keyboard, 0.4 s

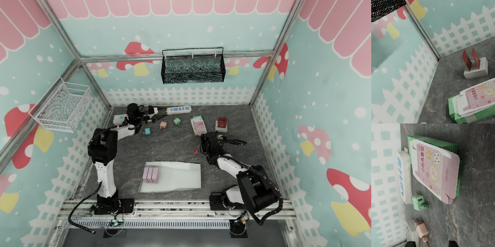R 89 815 503, -21 53 83, 11 85 -51, 25. L -144 709 625, 97 -1 25, 22 53 -82, 34. Camera 922, -2 80 60, 100 2 0

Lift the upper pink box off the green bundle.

R> d5 f6 s1 i1 e1 L> x1
